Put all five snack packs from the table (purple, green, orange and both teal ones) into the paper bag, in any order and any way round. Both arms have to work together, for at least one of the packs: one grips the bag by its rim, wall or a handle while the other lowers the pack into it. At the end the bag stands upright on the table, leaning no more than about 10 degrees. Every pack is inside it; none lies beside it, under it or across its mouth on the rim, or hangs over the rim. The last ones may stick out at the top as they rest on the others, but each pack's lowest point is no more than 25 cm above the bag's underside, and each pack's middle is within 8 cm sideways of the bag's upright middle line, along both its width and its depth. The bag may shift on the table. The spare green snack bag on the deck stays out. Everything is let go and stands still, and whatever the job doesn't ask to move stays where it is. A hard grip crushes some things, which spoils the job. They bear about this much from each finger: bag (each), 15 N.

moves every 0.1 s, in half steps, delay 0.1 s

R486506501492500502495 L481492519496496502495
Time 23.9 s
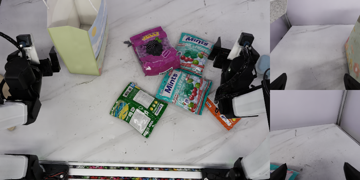C570 R583677355528518594596500471094 L421677350488535593599509510093

R472514503486502507495 L464482538494492506495
R458514500480504507495 L453464560492494508495
R450506500480506509495 L453452572492496510495
R456504494478508509495 L461458568488500511495
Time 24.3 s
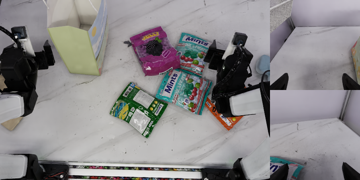C570 R578681355526527593596499473088 L416673356483536592598511513086

R463508486476510507495 L479464565484508509495
R467512478474512505495 L493466562482514509495
R465510472472512503495 L499460564482516509495
R466506466474514499495 L507454562484520509495
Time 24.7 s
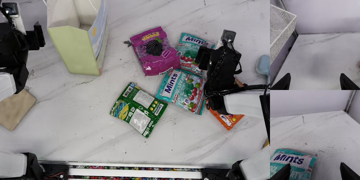C570 R570682354526538589596498473081 L412664368484538591598516511079

R470500459474514497495 L511452558484522509495
R476502455476514495495 L513450553486524509495
R482498449476514491495 L516446549486524509495
R483496443475514487495 L516442545486526509495
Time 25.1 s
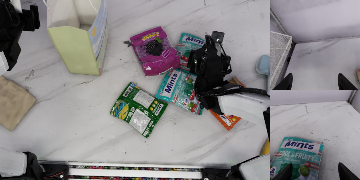C570 R563683348528549582596493472074 L414654378491541591598520501072

R485492439475514485495 L518440541486526509495
R489486432477512481495 L518436535486528511495
R497484426477512477495 L517436527486530511495
R500484422477512475495 L517438523486530511495
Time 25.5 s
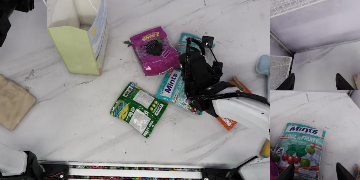C570 R557683340532558575595483473068 L417641386499543590596525489064

R506482416477510471495 L517436513486532511495
R512480409476508465495 L518434503484534511495
R518480421481506469495 L516452495486530509495
R524478419480504463495 L517458485484532507495
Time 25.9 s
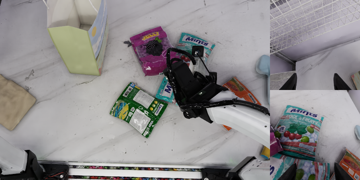C570 R554683328539563568592468477061 L419627390509546588592530475057

R528478415480500459495 L521464477482534507495
R528478411478496455495 L527468471480538505495
R534480410478494453495 L530472463480540503495
R542482416478494451495 L534490454478540499495
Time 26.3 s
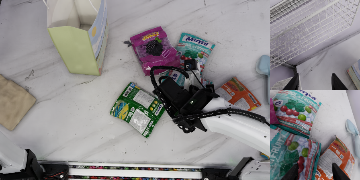C570 R554683315546564561586451487055 L422617388520550584586532460050

R546482420478494449495 L538506452476540497495
R549482426478492447495 L542522452472540491495
R551484432478492447495 L544528454471538489495
R546482452484496457495 L534524462477530489495
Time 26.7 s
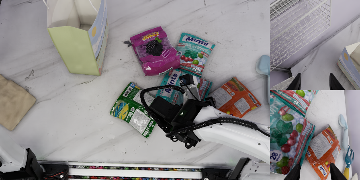C570 R557683304554563556576435500048 L427615382535557574578527443043

R544480460488496461495 L532524462479528489495
R542478464490496462500 L530518465483524487495
R538480466490494462500 L529514471485524487495
R539480470490494464500 L525512473487520487495
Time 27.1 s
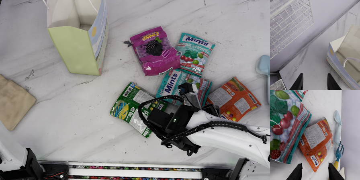C570 R559682298561559553567426507043 L431619377545562564571518432035

R535480478495496470500 L517508483490516490495
R533478480495496472500 L515506483492514490495
R531478483495494472500 L515504485494512490500
R531480481495494470500 L517504483491514488500
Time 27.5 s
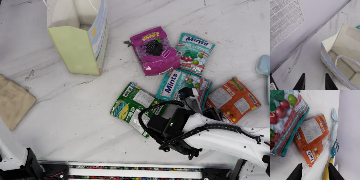C570 R561682295564557552561421510043 L434620375551564558567513427029

R531480481495494470500 L519504483491514488500
R531478483495494472500 L517504485491512488500
R527478487497496476500 L513504487494510490500
R526480491499496480500 L510500490496508492500
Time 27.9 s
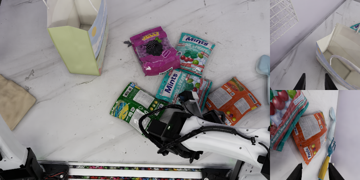C570 R563682293566554551556418514043 L436621373555564553564508424028

R522480493499496482500 L508498494498506492500
R522482495499498482500 L506496496500504494500
R520480495499496482500 L504496498500504494500
R520480495499496482500 L504496498500504494500
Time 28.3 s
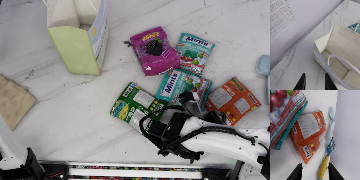C570 R563681293567554551555418514043 L436621373556564552563507423028

R518482497499496484500 L504498498500504494500
R514486497499498488500
R510492500500498492500
R506496500
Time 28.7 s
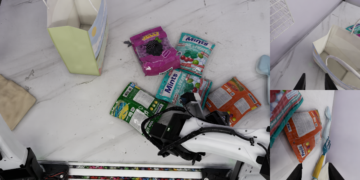C570 R565679292570550552550415515043 L437621372559563551562505422028

hold
hold
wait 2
R502522502 L508498496506498494500
R504542504 L516496491513498487500
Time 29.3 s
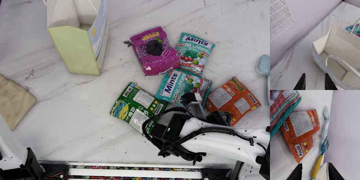C570 R566679292570548552548414515043 L437621373559563550562504422028

R506560506 L527496485523500477500
R502568510 L535470486539500470500
R497552512502500508500 L538450500550502466500
R491536512504500510500 L535442518556504461500
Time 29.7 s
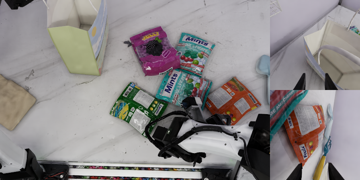C570 R569686291572547552545412517043 L441630368566556551562498422028

R487522513504500510500 L533444530556506461500
R490516510502500506500 L531450531554508459500
R494516506 L529446525552508460500
R496514506 L529440515550508462500
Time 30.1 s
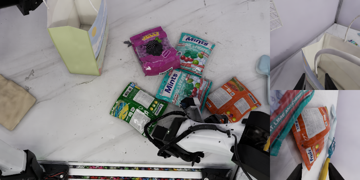C570 R568690292570548553547413516043 L445631372576532557560500420028

R498514504 L525444511542508466495
R498514504 L522446509537506470495
R498514504 L518452507529504479495
R496514504 L514466503519502487495
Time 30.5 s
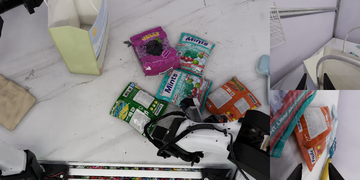C570 R568691292570548553547413516043 L447627374580509559559504419023

R496514506 L512474499512500493495
R498514504 L514482497508500496495
R498514504 L514490497504500496495
R498514504 L514494499504500498495
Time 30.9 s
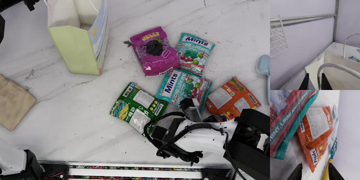C570 R567692292570548553547413516043 L448623375581503558558506419016

R496514504 L510498500502498498495
R496516504 L502500500500498500495
R498516504 L498502502500496500495
R498516504
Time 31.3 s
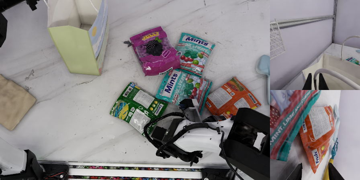C570 R567693292570548553547413516043 L449623374582502557557507418007

R498514504 L498502502500496500495
R496514506 L498502500500498500495
R496514504
R498514504 L500502500
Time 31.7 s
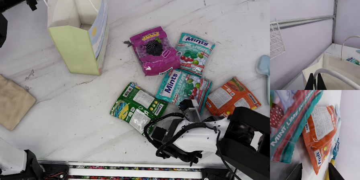C570 R567695292570548553547413516043 L449623374582501558557507418004

R498512504
R498510504 L500502500498498500508
R496510504
R496510502
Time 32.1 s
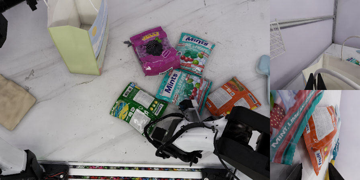C570 R568695292570547553547413516043 L449623374582501558558507419004

R496512502
R496510502500502506500
R496510502500502506500
R496510500500504506500
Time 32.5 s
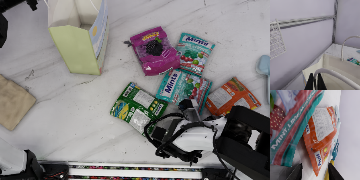C570 R568695293570547553546413516043 L449623375581501558558507419004

R496510498500504506500
R496510498500504506500
R496510498500504506500
R496510498500504506500
R496510498498504506500
R500500500498504506500 L520488497502504504500
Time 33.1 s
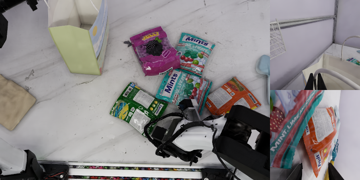C570 R568695293571546554546412516043 L449623375581501559558507419004

R504492502498504506500 L540474494506506510500
R512492509498504506500 L561458485509510514500
R519494515500502506500 L575444478513512517500
R523494517 L565438475515512515500
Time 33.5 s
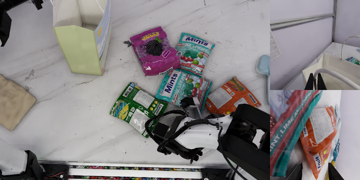C570 R569695294571548552549414514043 L455622374582505557556509418004

R525494519 L561432467519510517500
R525494523498494498500 L558428461523510519500
R523492523498494498500 L558426459527510519500
R513492517498494498495 L562430449527514521500
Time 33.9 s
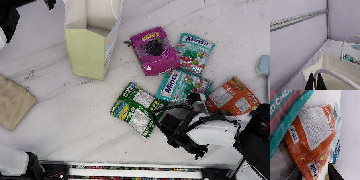C570 R574695297571549551550415513042 L466618369585512552550514415004

R503492512498492496495 L559438443527514523500
R498492506498492496495 L551446444525514521500
R502490504500494494495 L551452438525516521500
R502488502502496496495 L547456432525516521500
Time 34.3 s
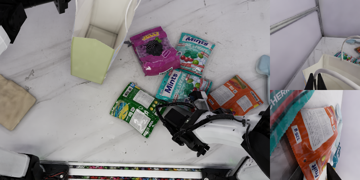C570 R574696299570550551551415515036 L476615360587520546541524412004

R504486502502498496495 L545458434523516519500
R506486502502498496495 L541460428523518519500
R506488502500498494495 L539462426523518519500
R508490500500498494495 L535466430523518517500
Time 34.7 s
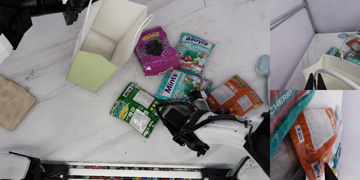C570 R574695299569551552551415515030 L484616349588529539530531410004

R506492500500498494495 L533474426521520517500
R506492500500498494495 L531480426521522519500
R504494502502500496495 L525482435519520515500
R504496502502500498495 L521486439517520515500
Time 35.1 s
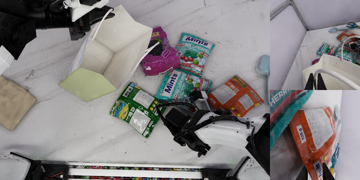C570 R575694299569550552549415516023 L490618337587539530516536408004

R502498502502500500495 L517490443515520513500
R502500502502500500495 L512486463514514507500
R500500504502500500495 L507480482514508501500
R500500504500500502495 L504484496512504497500
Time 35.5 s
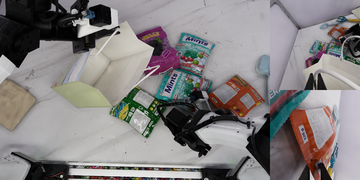C570 R576694299570549552548414516017 L492621328586546523504539408004

R498502504500500502495 L504490502510502496500
R498502504502500502495 L504492502510504494500
R498502502502500502495 L506496504508502494500
R500502502500500502495 L506498508508502494500
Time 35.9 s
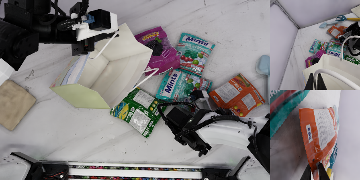C570 R576694299570548552548414516014 L492622327585546524504540408004

R500502502500500502495 L508498510506502494500
R512488497 L509498512506502494500
R522474495 L509498512506502496500
R524446495 L507498512504502496500
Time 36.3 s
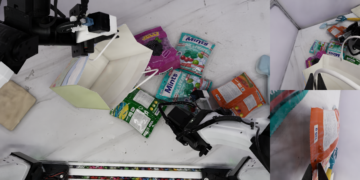C570 R577693299570549553549414515011 L492622326586545524504541409004

R522426495 L507496512
R520422493494498494500 L507496512
R514424495492498492500 L507496512
R508434496492498490500 L506496510
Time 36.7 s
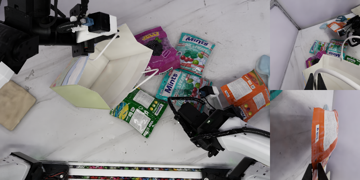C570 R580683299568550554553416512010 L492622327586545524504542409004

R504444496492498490500 L504496508
R504454496494498492500 L504496504
R502458498496498494500 L502496500
R500462500 L502496498
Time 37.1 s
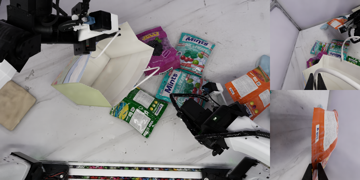C570 R580676298569550552551415514010 L492622328587544524504542410004

R498466502 L500496498
R498468504 L500496498
R498468504 L502496498
R496466504 L502496498
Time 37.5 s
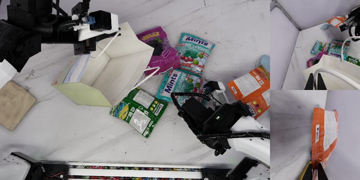C570 R581673298569550552550415515010 L492622328587544524504542410004

R496472504 L500496498
R496478504 L500496498
R498484504 L500496498
R496486506 L502496498
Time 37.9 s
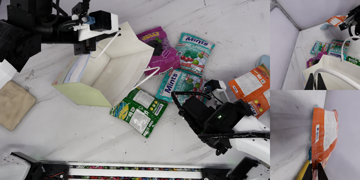C570 R581671298570550552549415516010 L493622328587544524504542410004

R496486506
R494486506
R496486506
R498490504
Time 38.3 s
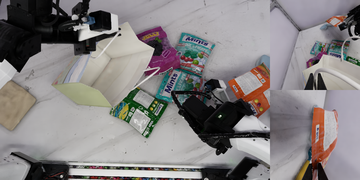C570 R580670298569550552550415516010 L493622328587544524503542409004

R500494502
hold
hold
hold
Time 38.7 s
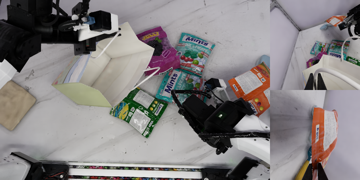C570 R580669298569550552550415516010 L493622328587544524503542409004

R492490506492496502500 L500498500
R482484511484490505500 L502498498502500500500
R471472517474482511500 L510502494504500504500
R465472518465474516500 L518506489506500506500
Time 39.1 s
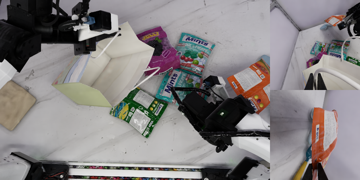C570 R579666300568551553549415519010 L493622328587544524503542410004

R461470514459466518500 L527512483509498512500
R457470512457458516500 L529518483511496514500
R454470510459450516500 L531524483513494517500
R452468508461446514500 L529526483513492519500
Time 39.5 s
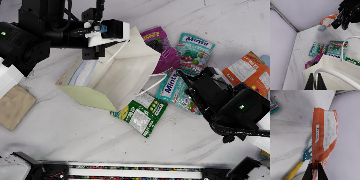C570 R575658304557562554550422537010 L498623324586546522499545411004

R452466506467442514500 L529528483515490519500
R448464504471440513500 L527530483515490519500
R448464502475438513500 L525532485515490521500
R446462501479438513500 L526532489513490521500
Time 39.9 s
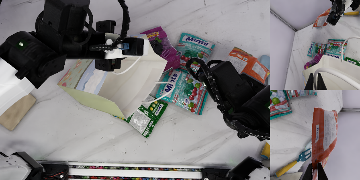C570 R571649305541571557540430558010 L505627319582551524494550414004

R444462497483436513500 L524532491513490519500
R444462495485434513500 L522536495513490519500
R442462491488434511500 L520540499511490520500
R442462491490434510500 L520540501511490520500
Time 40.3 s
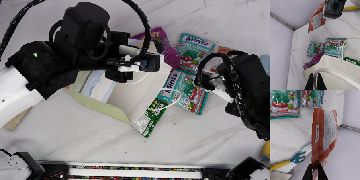C570 R567642304525576560523435572010 L511630315578556527490554417004

R437464487494432510500 L516538503511490518500
R437464485495432512500 L514534503511490516500
R437466481497432512500 L510528506511490514500
R435464479499432512500 L508526508511492514500
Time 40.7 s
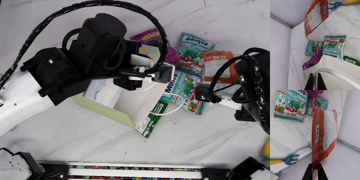C570 R563636301509578562501438578010 L514634313574560530487557418004

R433468477501432512500 L504522510508492510500
R431468475501430512500 L502520510506492508500
R431470473501430514500 L500516510506494506500
R428470469501430514500 L498514510504494506500
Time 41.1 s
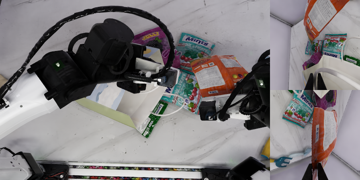C570 R558631296493579561478440577010 L516635313572561532487558420004

R426474467501430514500 L498514508504496506500
R424476463501430514500 L498514508504496506500
R424482463501430516500 L498512508504496506500
R422484462499428518500 L498512506502496504500
